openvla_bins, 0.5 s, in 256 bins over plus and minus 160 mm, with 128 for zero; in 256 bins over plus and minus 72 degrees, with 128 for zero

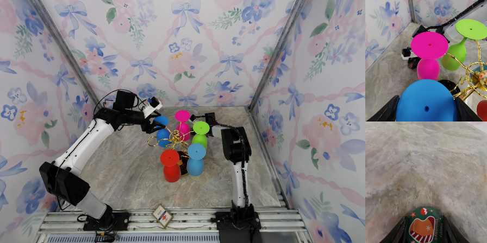R 70 58 1073, -62 8 78, 58 -63 52, 48. L -105 -4 738, 80 11 59, 35 71 -61, 74. Camera 879, -1 -64 -77

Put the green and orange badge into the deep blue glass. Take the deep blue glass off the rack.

138 119 103 128 128 128 99 136 134 114 133 124 131 168
